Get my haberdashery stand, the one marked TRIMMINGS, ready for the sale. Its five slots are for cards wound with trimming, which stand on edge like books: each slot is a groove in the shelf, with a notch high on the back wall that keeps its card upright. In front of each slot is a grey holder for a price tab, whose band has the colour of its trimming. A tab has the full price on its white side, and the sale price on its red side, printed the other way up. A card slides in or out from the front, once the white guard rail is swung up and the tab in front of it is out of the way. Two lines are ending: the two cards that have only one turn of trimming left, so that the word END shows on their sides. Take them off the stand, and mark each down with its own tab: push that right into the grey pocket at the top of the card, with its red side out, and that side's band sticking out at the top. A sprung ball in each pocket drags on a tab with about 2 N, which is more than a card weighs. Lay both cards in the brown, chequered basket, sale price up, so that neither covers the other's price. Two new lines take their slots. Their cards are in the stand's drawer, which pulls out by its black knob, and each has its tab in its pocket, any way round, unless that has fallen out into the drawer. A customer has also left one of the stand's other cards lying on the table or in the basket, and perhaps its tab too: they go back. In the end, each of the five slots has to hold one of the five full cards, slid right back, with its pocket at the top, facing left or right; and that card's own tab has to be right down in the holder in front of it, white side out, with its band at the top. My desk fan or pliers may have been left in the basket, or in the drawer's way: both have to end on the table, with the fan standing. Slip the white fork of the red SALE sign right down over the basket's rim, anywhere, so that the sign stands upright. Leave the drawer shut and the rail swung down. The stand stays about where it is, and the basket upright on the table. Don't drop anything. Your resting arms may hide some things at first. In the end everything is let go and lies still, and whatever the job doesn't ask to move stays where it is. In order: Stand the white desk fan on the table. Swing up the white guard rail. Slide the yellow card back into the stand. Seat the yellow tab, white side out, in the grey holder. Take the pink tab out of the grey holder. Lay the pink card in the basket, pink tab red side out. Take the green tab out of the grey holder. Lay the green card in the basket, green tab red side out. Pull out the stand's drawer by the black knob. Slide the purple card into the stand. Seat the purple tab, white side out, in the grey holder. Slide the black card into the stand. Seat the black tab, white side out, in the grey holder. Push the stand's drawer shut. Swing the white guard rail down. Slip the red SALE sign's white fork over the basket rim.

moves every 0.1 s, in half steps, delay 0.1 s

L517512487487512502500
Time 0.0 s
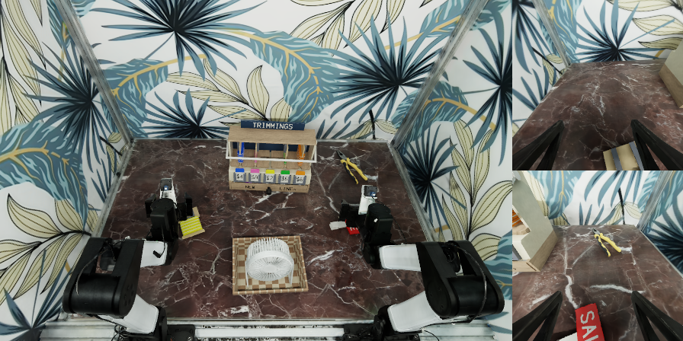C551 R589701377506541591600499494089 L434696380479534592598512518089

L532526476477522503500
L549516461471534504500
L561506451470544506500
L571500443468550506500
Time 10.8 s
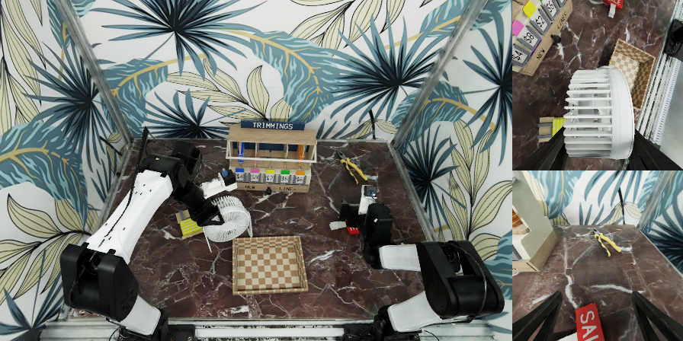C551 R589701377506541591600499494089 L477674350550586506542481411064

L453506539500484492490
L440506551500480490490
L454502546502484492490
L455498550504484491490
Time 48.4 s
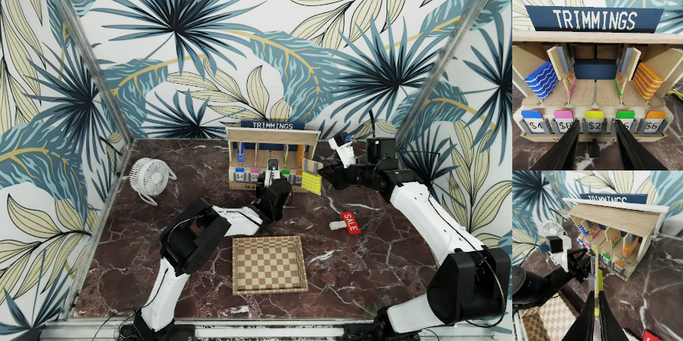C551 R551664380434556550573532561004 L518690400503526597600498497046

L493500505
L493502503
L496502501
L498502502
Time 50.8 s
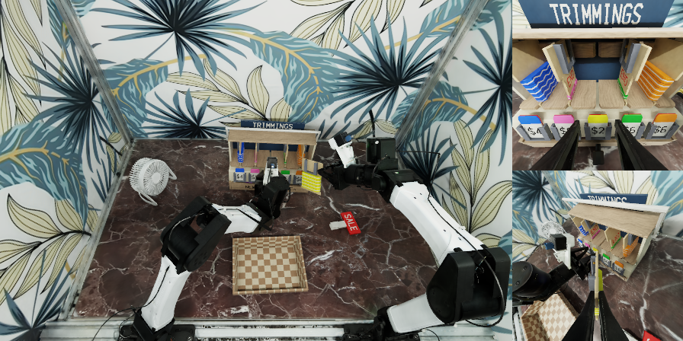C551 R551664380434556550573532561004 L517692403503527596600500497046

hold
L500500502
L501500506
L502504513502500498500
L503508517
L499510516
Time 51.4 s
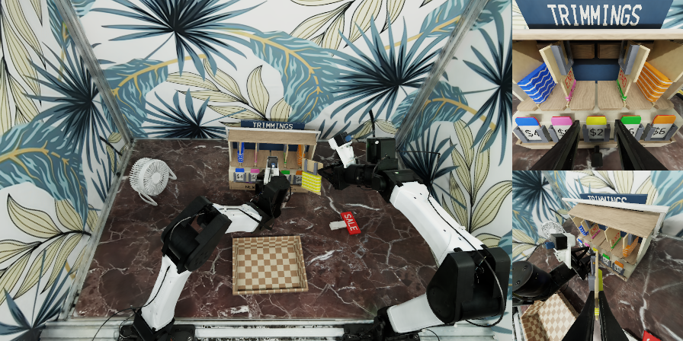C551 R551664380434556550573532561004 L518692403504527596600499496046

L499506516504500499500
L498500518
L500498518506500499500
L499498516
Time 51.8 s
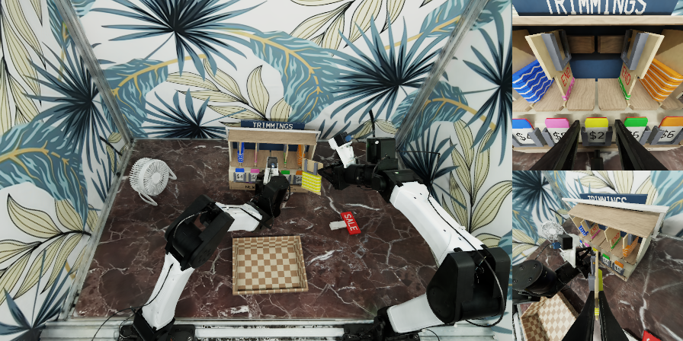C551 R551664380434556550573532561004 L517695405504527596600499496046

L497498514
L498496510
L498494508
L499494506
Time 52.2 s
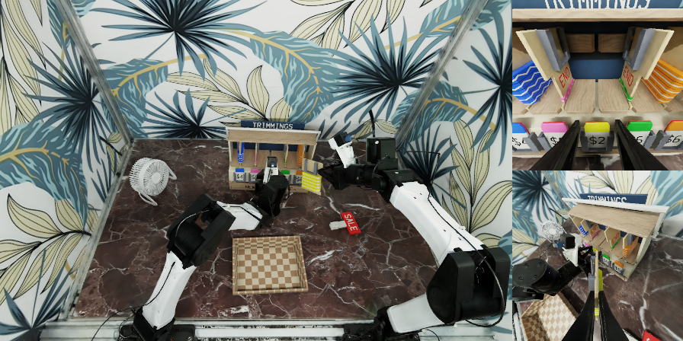C551 R551664380434556550573532561004 L517696407504526596600500496046

L499496506
L499496504
L500496502
hold
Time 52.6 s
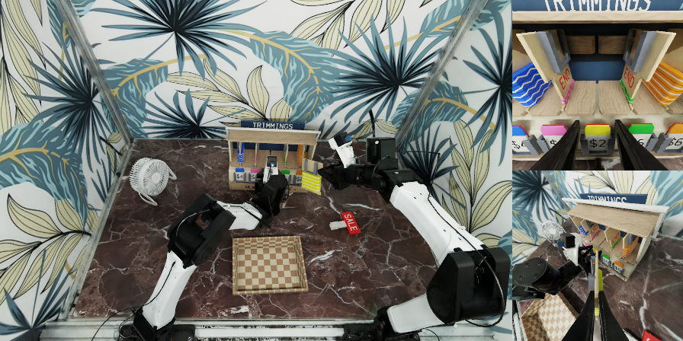C551 R551664380434556550573532561004 L517695407503525597600500496046

hold
hold
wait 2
L500500500500500500495
L500500500500500500495
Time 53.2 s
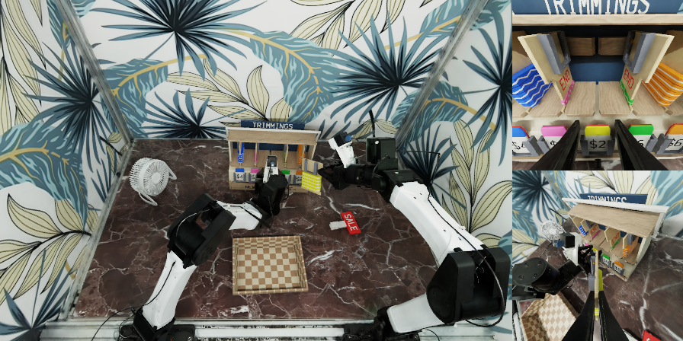C551 R551664380434556550573532561004 L517695408504525597600500496044

L500500500500500500495
L500500500500500500495
L500500500500500500495
L500500500500500500495
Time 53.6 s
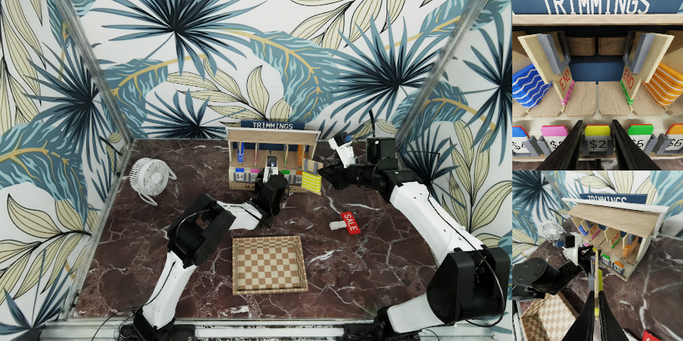C551 R551664380434556550573532561004 L517695408504525597600500496037

L500500500500500500495
L500500500500500500495
L500500500500500500495
L500500500500500500495
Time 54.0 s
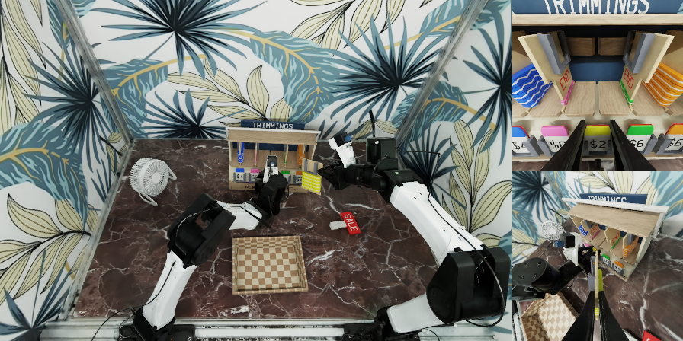C551 R551664380434556550573532561004 L517695408504525597600500496032

L500500500500500500495
L500500500500500500495
L500500500500500500509
hold
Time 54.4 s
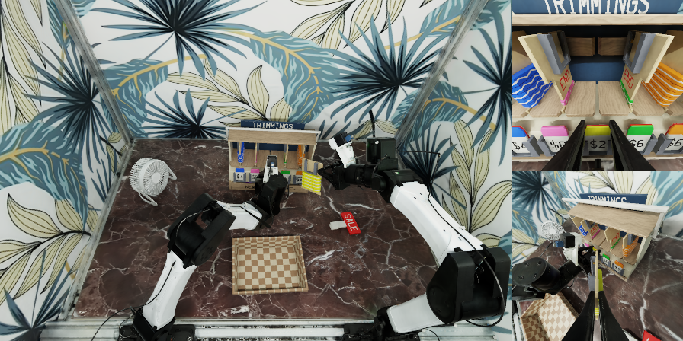C551 R551664380434556550573532561004 L517695408504525597600500496031

L500494500
L500490500500500498500
L500478500503500496500
L500464500505500495500
L499450504507498493500
L497434505510498490500
L496424507513498488500
L496412509515498487500
L496412509515498487500
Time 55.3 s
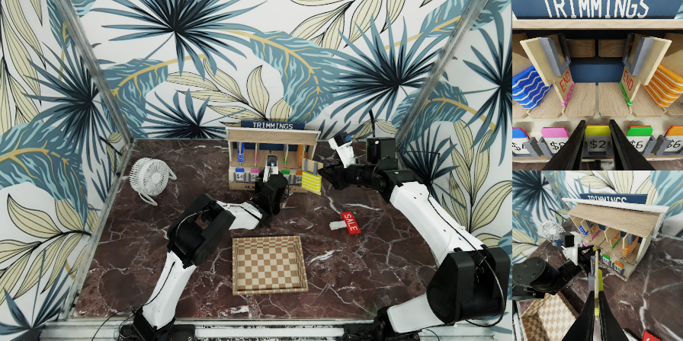C551 R551664380434556550573532561004 L517693408504524597600499497031

L496418507513498488500
L497434504510498490500
L498446502508498491500
L496452499507498493500
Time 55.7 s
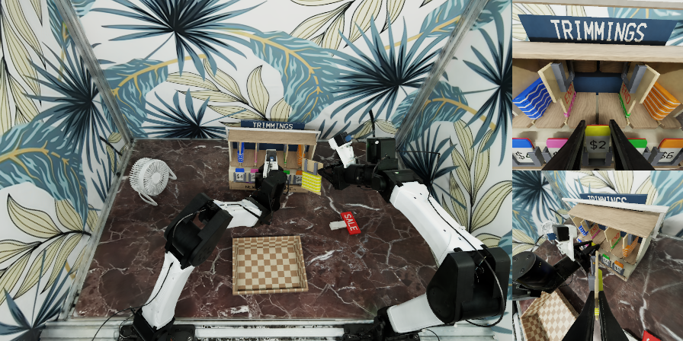C551 R551664380434556550573532561004 L517689409504521598600496497031

L496454499506498493500
L496454499506498493500
L496454499506498493500
L496458499506500493500
L496474499
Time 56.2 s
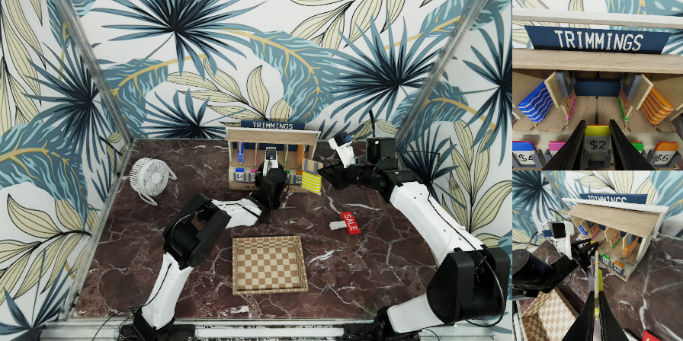C551 R551664380434556550573532561004 L517683409504518598600494497031

L498496500
L498510500
L500514500
L500514500
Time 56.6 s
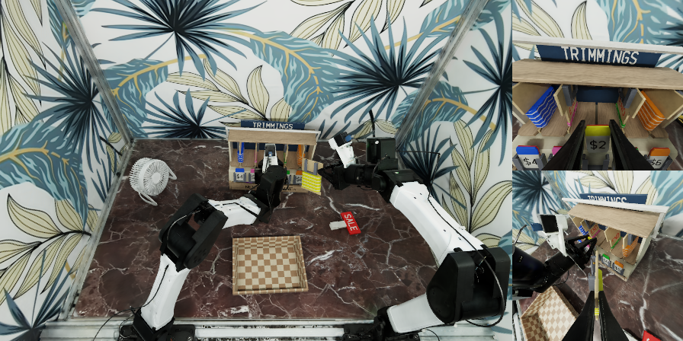C551 R551664380434556550573532561004 L517681409504517599600493497031

L500514500
L500514500
L500512500
L500512498
L500512498
L500512498
R496496511508514500497 L500506488497500504490
R491492523517526497497 L499500475
R474496517523538499497 L487492463497502504504
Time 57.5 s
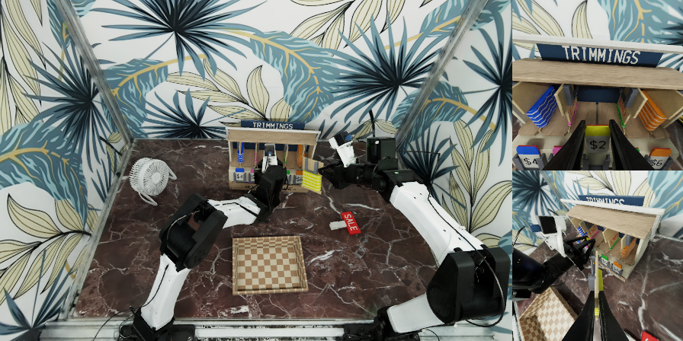C551 R552664382436556553575530559004 L516682409504517598600493498031

R452494504527544499497 L472476456498504502500
R449486502532548503497 L450462467500506500500
R459476510536552503497 L434458482502508500500
R484472519530548504497 L444470495502506500500
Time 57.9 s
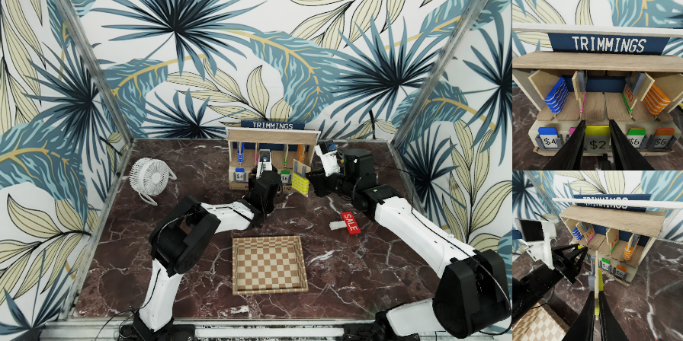C551 R541668380446553566584522550004 L511683404505522597600496496031

R492472519529548506497 L434484503501504504500
R491474514527546506497 L434488501499506504500
R484486507526544503497 L431486496499508506500
R477496503524544503497 L424476501501506504500
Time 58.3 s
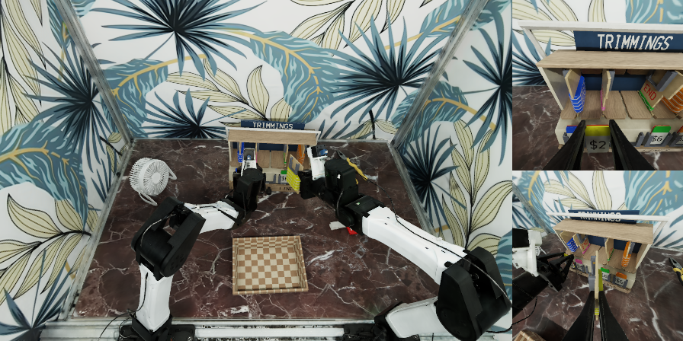C551 R534667380461543582592515536004 L496684404504526596600497497031

R480504506524546501497 L424476501503506505500
R487510505520546500497 L435482499501506504500
R484510501523550499497 L444486497501504504500
R480508498527554497497 L451480498503500505500
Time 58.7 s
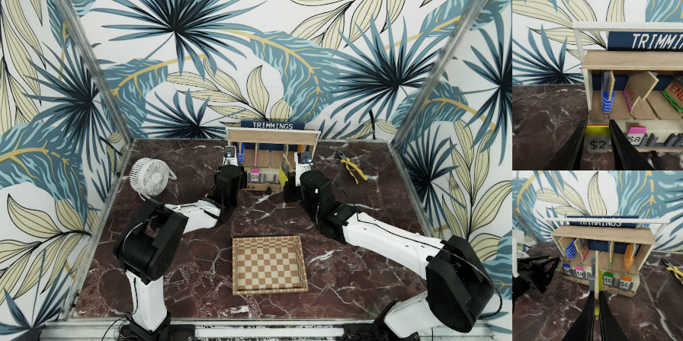C551 R527669380476536590597509522004 L483683405502528596600498498031

R466508495527550497497 L472480496
R462500496527544499497 L489480496
R478480499526536503497 L501484494504504503500
R489476512521528506497 L503484495504504503500
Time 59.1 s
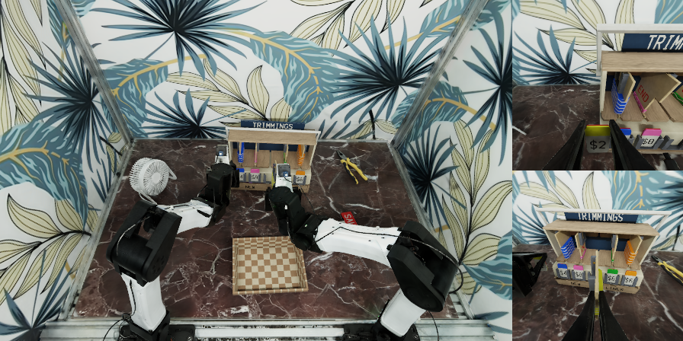C551 R518676379492529595600501508004 L479683405501528596600499499031

R496480522517522508497 L501484494
R491490525511516504497 L501484494
R490500520507510504497 L501486494
R493500515506508501497 L502490498
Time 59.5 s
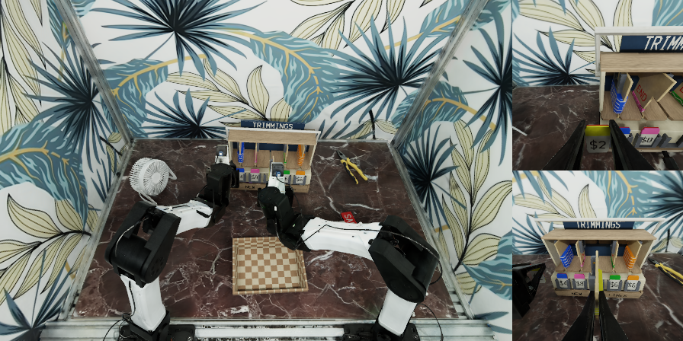C551 R515675382498524597600502501004 L479681405502527596600500498031

R499498514506506501497 L502494498
R501496515504506501497
R503498517
R504502519
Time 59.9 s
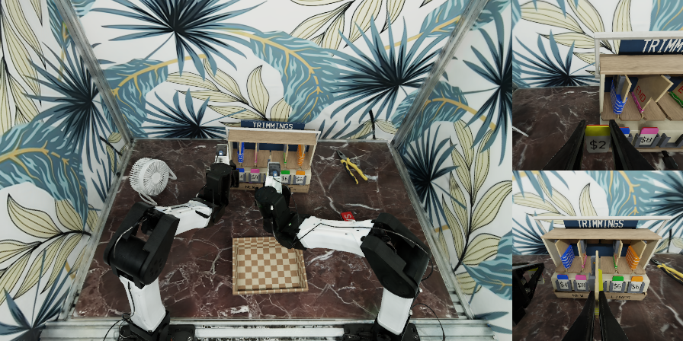C551 R514676384498523597600502501004 L479681405502527596600501498031

R505504517
R504504511
R501498504
R498494502
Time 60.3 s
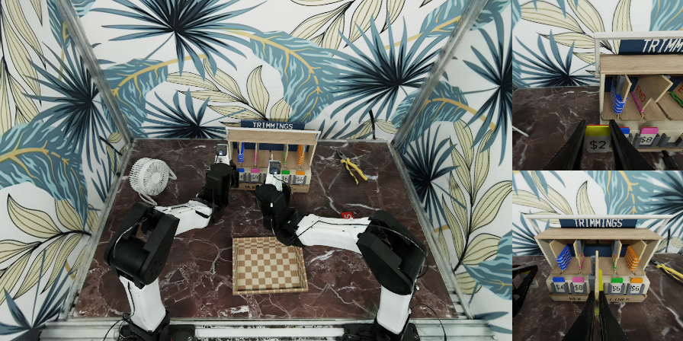C551 R515677386500523597600501500004 L479681405502527596600501498031

R498494502
R498494502
R498496502
hold
hold
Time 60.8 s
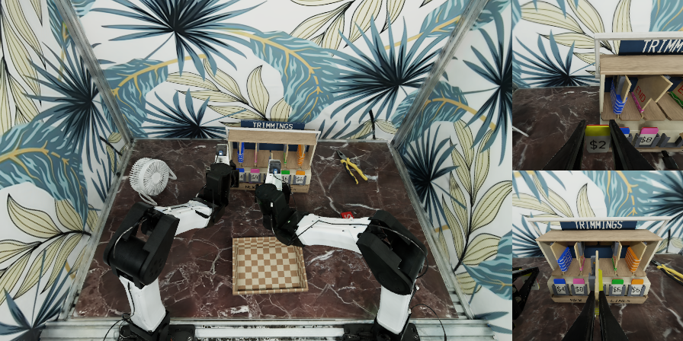C551 R515676386500522598600503500004 L479681405502526596600501498031

hold
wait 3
R503500505
R503500507
R500504512
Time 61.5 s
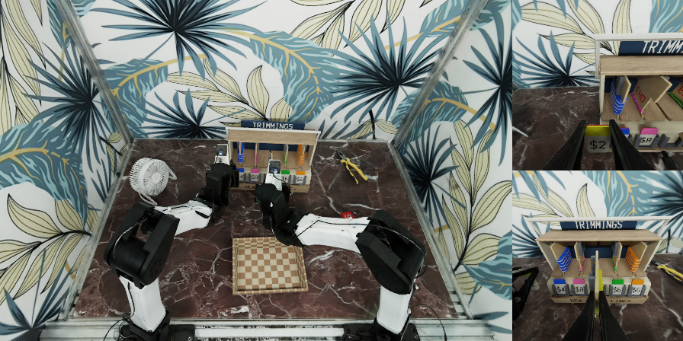C551 R515677386500522598600503499004 L479681405502526596600501498031

R501506516
R503506517
R503506517
R499504516500500500497
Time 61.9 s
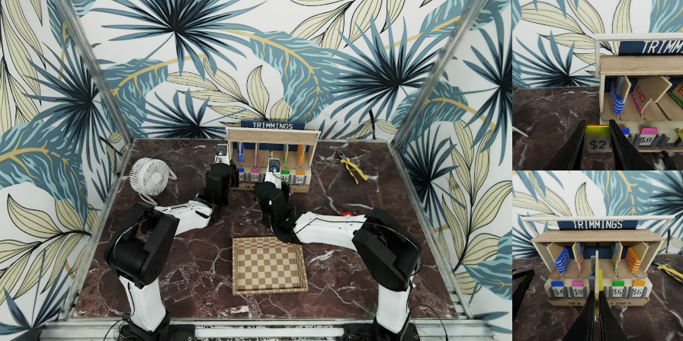C551 R515677389502522598600502498004 L479681405502526596600501498031

R497504516
R495506513
R498506512
R498504508
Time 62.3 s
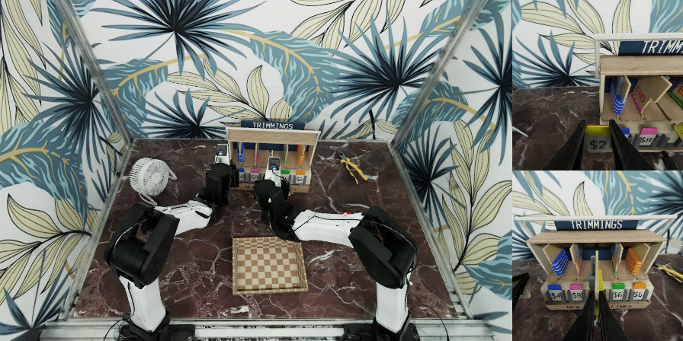C551 R515678391503521598600502497004 L479681405502526596600501498031

R497502505
R495502503
R496502501
R496502501
R496502501
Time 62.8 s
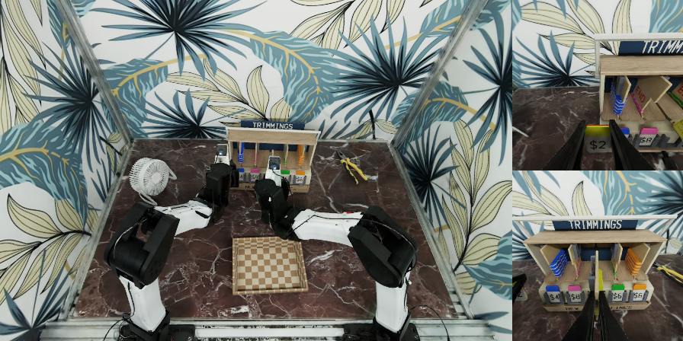C551 R515678391503521598600502497004 L479681405502526596600501498031

R496502501
hold
hold
hold
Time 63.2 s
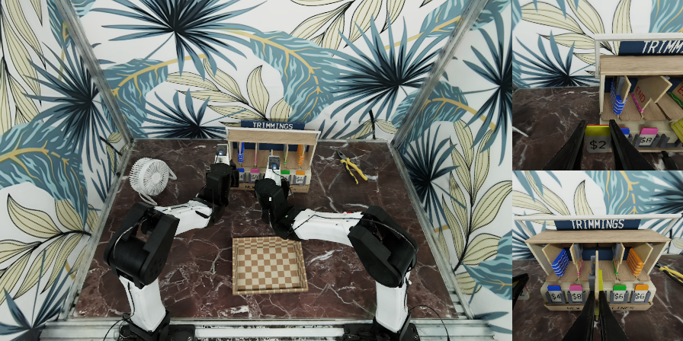C551 R515678392501522598600502498004 L479681405502526596600501498031

hold
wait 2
R502502502500502500508
R501502506
R500502512
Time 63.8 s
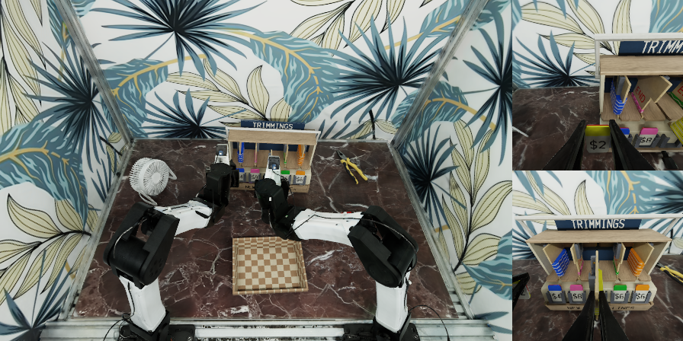C551 R515678392501522598600502498004 L479681405502526596600501498031

R501502516
R500502520
R499502522
R497502524
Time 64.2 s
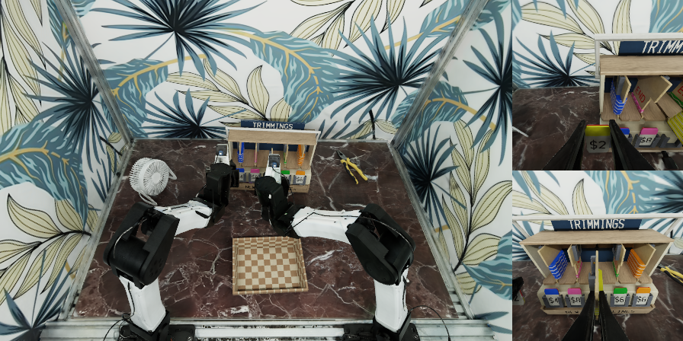C551 R515679394502522598600503497004 L479681405502526596600501498031

R497500526
R496502530498496500500
R497502532
R497502536
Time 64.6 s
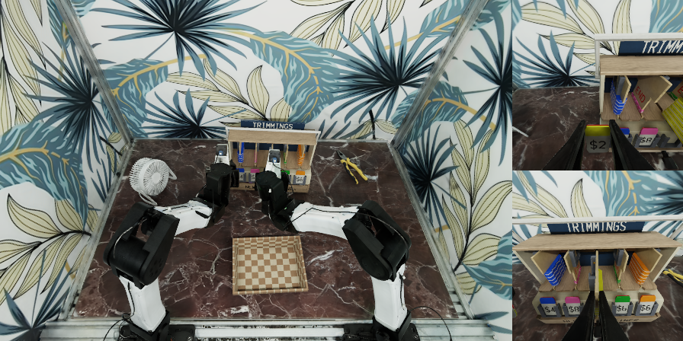C551 R515678399502521598600504497004 L479681405502526596600501498031

R496504538
R496506540497498495500
R496508538497498495500
R495508525497496495500
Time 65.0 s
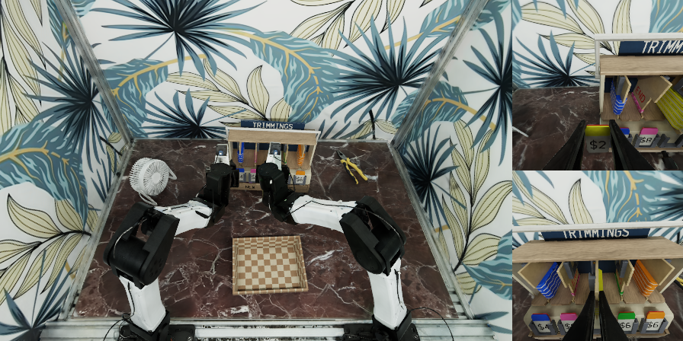C551 R516678406502521598600504497004 L479681405502526596600501498031

R496508520496496497500
R496506518
R496506518
R496506518
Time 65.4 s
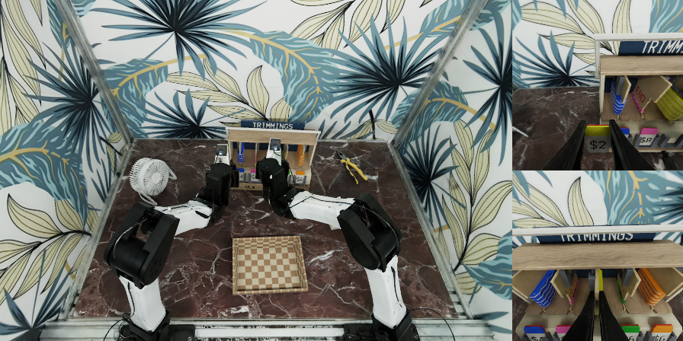C551 R516678410502521598600504498004 L479681405502526596600501498031

R497508516
R497506516
R497506516496500497500
R499506516
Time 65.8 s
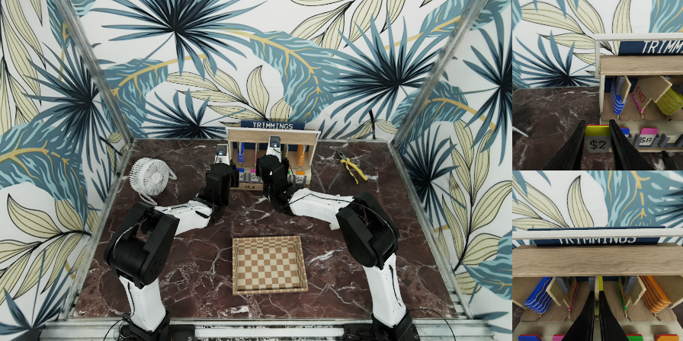C551 R516678412501521598600503498004 L479681405502526596600501498031

R498506510
R499506506
R499506506
R499506506
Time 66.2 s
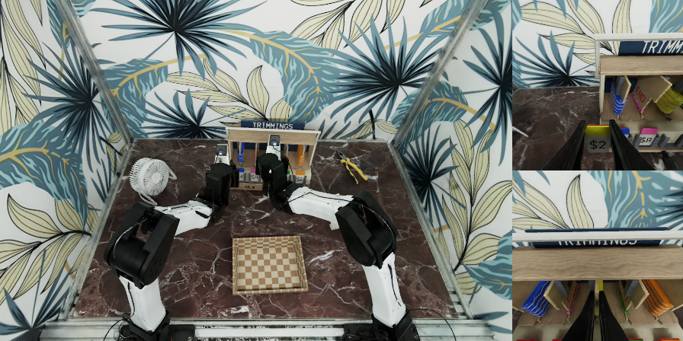C551 R516677413502521598600502497004 L479681405502526596600501498031

R501506506
R501506506
R501506504
R501506504
R501506504
R501506506
R501506504
R501506504
R501506504
R501506504500500502516
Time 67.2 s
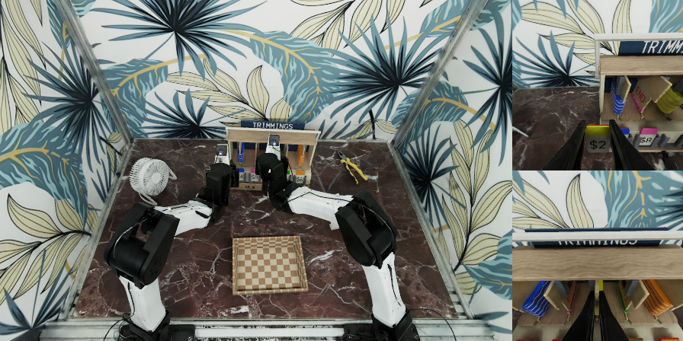C551 R516678413502522598600502497004 L479681405502526596600501498031

R501506504500500502516
R500506502500500500510
R500506500
R500506500
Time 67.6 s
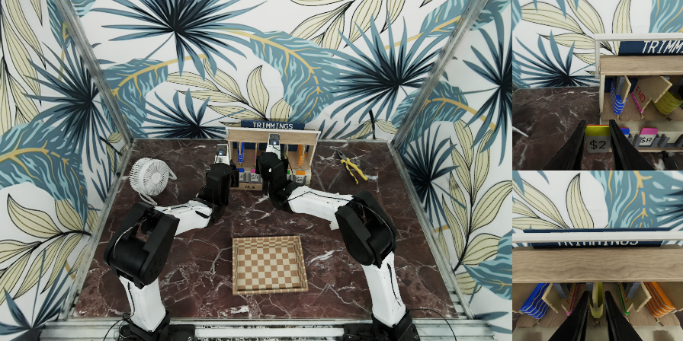C551 R516678414502521598600503497019 L479681405502526596600501498031

R500504500
R500504500
R500504500
R501500484
R502496470502502502500
R507490448
R515480429500498502500
R542456437504496503500 L510502502500498500500
R567442453505494503500 L518502502500494500500
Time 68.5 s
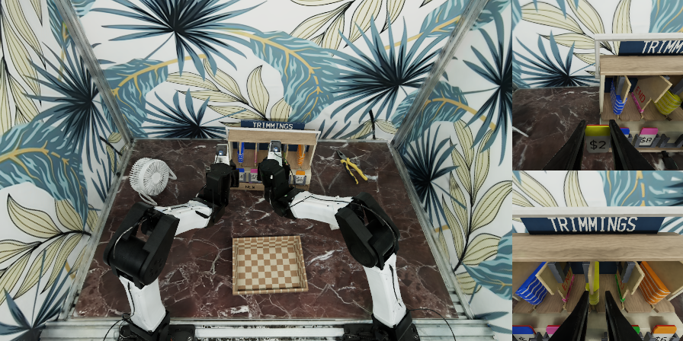C551 R518682409502524597600501498019 L479681405502526596600501498031

R559438473507496506500 L518502504500494500500
R568444485507496504500 L538498504500494500500
R571454484506494501500 L550498504500492500500
R576464477502494498500 L562500505500492500500
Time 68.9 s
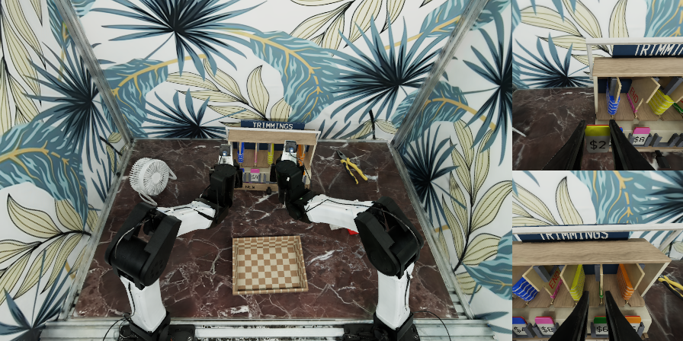C551 R528677406501523597600503498019 L483679404502525597600500498031

R580458478 L573512505498492502500
R578452479504496499500 L574518509495492503500
R572456478504494499500 L571518511495492503500
R559464480504496499500 L572518515495494503500
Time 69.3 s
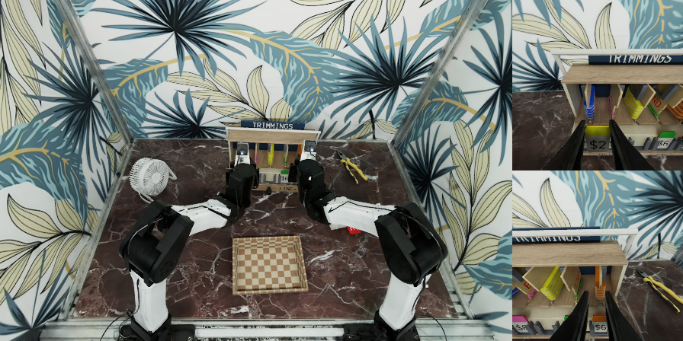C551 R543675405502523597600503498019 L496677404503522597600499498031

R547470479504498499500 L573518521495494503500
R533474480502500498500 L569520524495494503500
R519476479 L543524517495494505500
R510476482 L534530515495496503500
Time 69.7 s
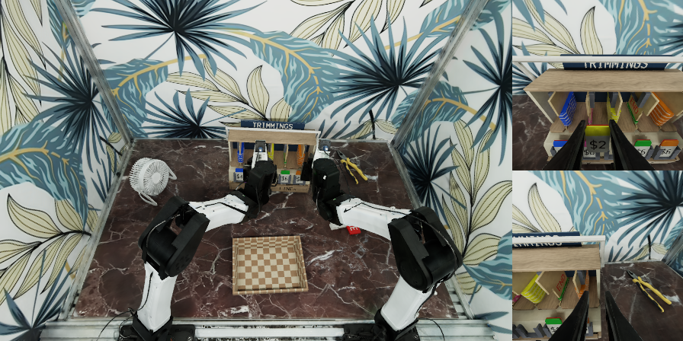C551 R552673405503523597600504496019 L510676407503521598600499497031

R504482480 L529530516495496503500
R502484480 L537528520
R502484480 L538526516498498502500
R502484480 L526534512
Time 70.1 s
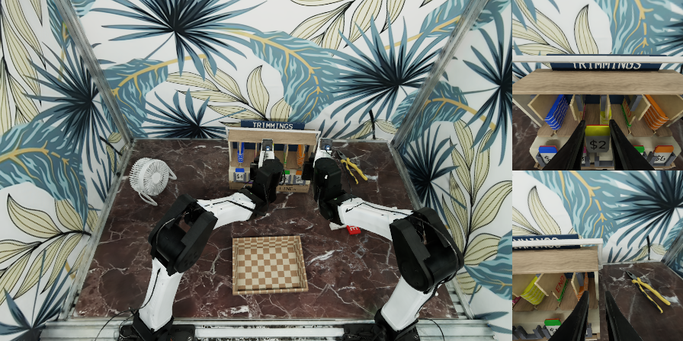C551 R552673405503522597600504496019 L514676409503521598600498497031

R501484484 L514538511
R500492490 L508540512
R499504496 L507534514
R498512498 L505530513
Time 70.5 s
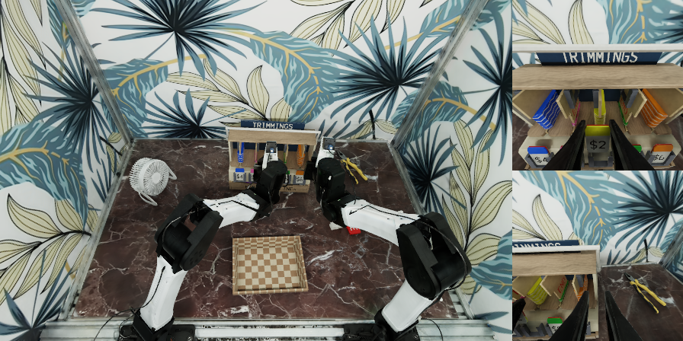C551 R553669403503521598600503496019 L516680409504522597600500496031

R498508498 L503528513
R498506500 L502524511
L502520511
L500520508
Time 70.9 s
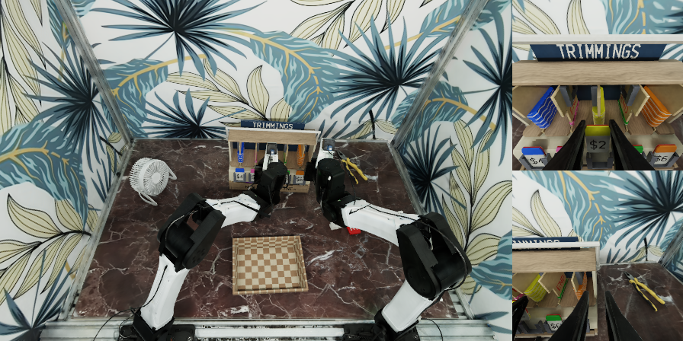C551 R553670403503522597600503496019 L516682410504522598600499496031

L500520508
L500522508
L500522508
L500518508
